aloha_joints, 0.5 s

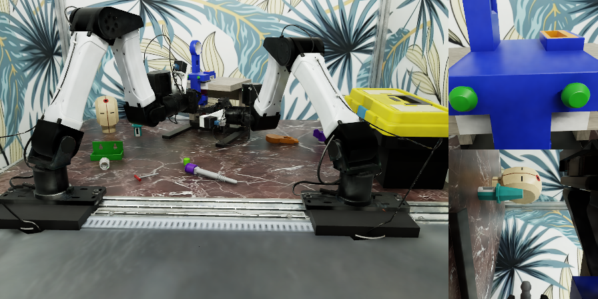R joints 25 140 75 62 -48 -93, 461 49 90, 29 96 -3, 1 3 100, 16. L joints -29 120 46 78 -5 1, 458 63 149, 91 -42 4, -42 -91 0, 26. Camera -658 -73 354, 95 4 -32, 4 -100 0
[-0.513, 2.093, 0.795, 1.359, -0.092, 0.020, 0.27, 0.437, 2.444, 1.312, 1.087, -0.835, -1.619, 0.17]

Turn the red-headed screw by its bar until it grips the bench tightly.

[-0.511, 2.094, 0.804, 1.342, -0.090, 0.018, 0.00, 0.444, 2.457, 1.279, 1.186, -0.786, -1.621, 0.18]
